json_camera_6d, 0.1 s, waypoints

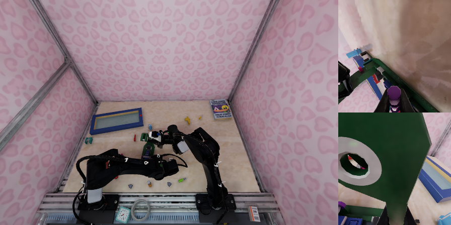R -130 169 898, -97 2 23, 8 -89 44, 17. L -90 281 871, -22 -11 97, -4 99 10, 15. Camera 884, -2 -64 -77
{"right": {"position": [-0.130, 0.169, 0.898], "rotation": [-0.219, -0.451, -0.865, 0.084, -0.892, 0.444], "gripper": 0.017}, "left": {"position": [-0.090, 0.281, 0.871], "rotation": [0.975, 0.016, 0.223, -0.039, 0.994, 0.101], "gripper": 0.015}}

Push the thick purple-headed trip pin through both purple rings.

{"right": {"position": [-0.130, 0.169, 0.898], "rotation": [-0.214, -0.449, -0.868, 0.081, -0.893, 0.442], "gripper": 0.000}, "left": {"position": [-0.088, 0.284, 0.873], "rotation": [0.966, 0.021, 0.257, -0.053, 0.992, 0.118], "gripper": 0.000}}
